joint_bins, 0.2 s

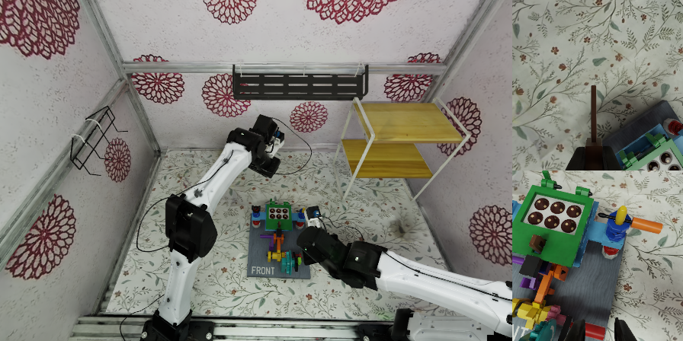R joints 59 75 50 -33 28 37, 233 -73 151, 66 15 -73, 23 -97 0, 25. L joints -28 126 129 -67 5 5, 456 47 208, 36 -28 -89, -58 -82 3, 10. Camera -74 76 833, 65 2 -76, 2 -100 -1

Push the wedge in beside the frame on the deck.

128 128 128 128 128 128 67 130 115 109 129 142 154 0
